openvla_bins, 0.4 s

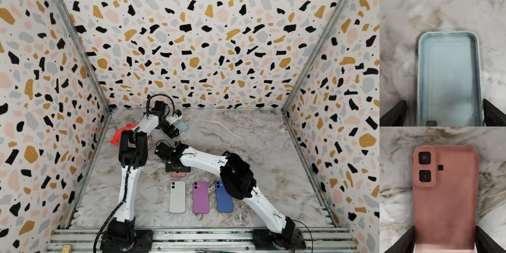R -57 208 965, -1 35 94, 100 -1 1, 74. L -102 19 1127, 38 28 88, 65 60 -47, 93. Camera 893, 1 -64 -77

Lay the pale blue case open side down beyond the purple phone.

129 126 126 128 128 128 255 128 128 128 128 128 128 183
